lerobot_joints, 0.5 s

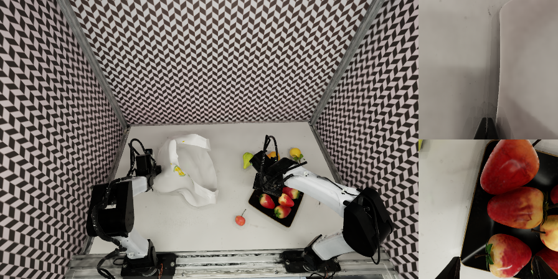R joints 33 87 60 -54 12 52, 262 -173 99, 24 -10 -97, -35 -94 1, 65. L joints 5 95 40 8 -2 2, 395 346 43, 67 9 -74, 8 -100 -4, 1. Camera -108 65 889, 63 0 -77, -2 -100 -2
{"right_j1.pos": 33.3, "right_j2.pos": 87.0, "right_j3.pos": 60.5, "right_j4.pos": -53.9, "right_j5.pos": 11.6, "right_j6.pos": 51.9, "right_grip.pos": 71, "left_j1.pos": 5.2, "left_j2.pos": 95.1, "left_j3.pos": 40.2, "left_j4.pos": 7.9, "left_j5.pos": -2.0, "left_j6.pos": 1.7, "left_grip.pos": 1}

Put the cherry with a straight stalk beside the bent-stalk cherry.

{"right_j1.pos": 43.0, "right_j2.pos": 90.3, "right_j3.pos": 64.3, "right_j4.pos": -60.9, "right_j5.pos": 3.9, "right_j6.pos": 54.4, "right_grip.pos": 70, "left_j1.pos": 15.3, "left_j2.pos": 104.4, "left_j3.pos": 51.3, "left_j4.pos": 9.0, "left_j5.pos": 0.0, "left_j6.pos": 0.4, "left_grip.pos": 0}
